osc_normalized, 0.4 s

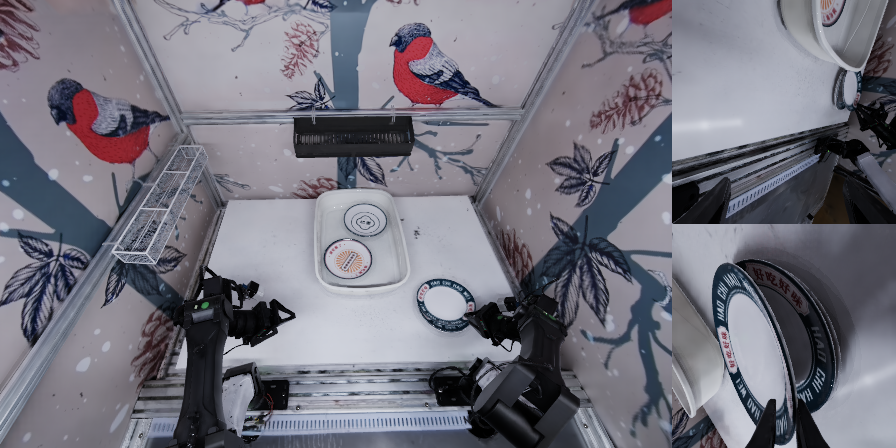R 178 -332 73, 51 37 -78, -64 -43 -63, 15. L 138 211 167, 23 -69 -69, 21 -65 73, 79. Camera -128 69 889, 64 -1 -77, -2 -100 -1

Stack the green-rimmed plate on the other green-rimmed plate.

[-0.020, 0.020, -0.107, 0.020, 0.026, 0.010, 0.45, 0.000, 0.000, 0.000, 0.000, 0.000, 0.000, -0.71]
